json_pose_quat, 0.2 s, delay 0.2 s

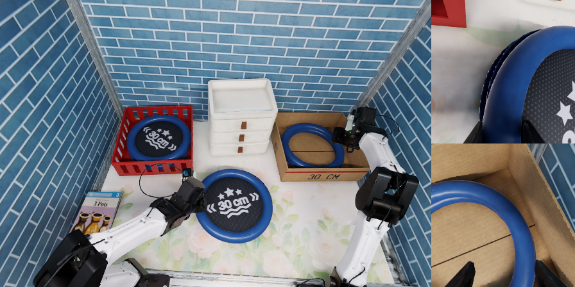R 575 -457 133, 57 -17 -80, -29 -96 -1, 57. L 282 133 97, 59 -25 -76, 0 -95 31, 35. Camera -76 72 885, 62 1 -79, 5 -100 3
{"right": {"position": [0.575, -0.457, 0.133], "rotation": [0.044, 0.939, -0.142, 0.311], "gripper": 0.057}, "left": {"position": [0.282, 0.133, 0.097], "rotation": [0.150, 0.938, 0.052, 0.308], "gripper": 0.035}}

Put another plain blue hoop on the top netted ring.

{"right": {"position": [0.574, -0.457, 0.133], "gripper": 0.058}, "left": {"position": [0.285, 0.129, 0.102], "rotation": [0.161, 0.934, 0.050, 0.315], "gripper": 0.000}}
